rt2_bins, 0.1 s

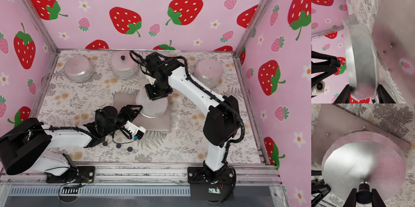R 309 -54 165, 15 20 -97, 39 -91 -13, 23. L 265 19 123, 66 -68 -33, -3 41 -91, 41. Camera -144 -49 891, 50 -1 -87, 0 -100 2

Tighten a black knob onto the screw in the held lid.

0 128 128 128 121 121 166 210 128 128 128 128 128 128 173
